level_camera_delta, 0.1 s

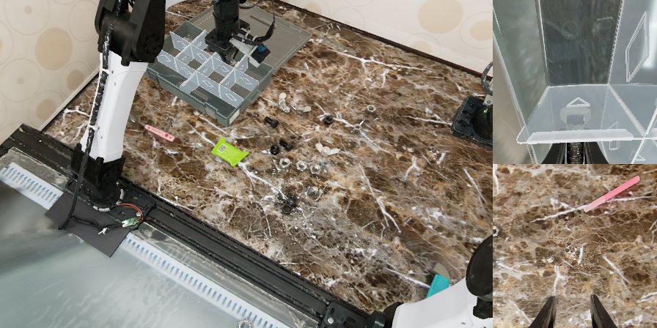R 427 548 347, 20 91 36, 88 0 -47, 32. L -46 656 646, 0 100 2, -58 1 -81, 15. Camera 696, 0 89 45, 100 0 0

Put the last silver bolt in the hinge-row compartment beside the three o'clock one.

R500500500500500500499 L500500500500500500513
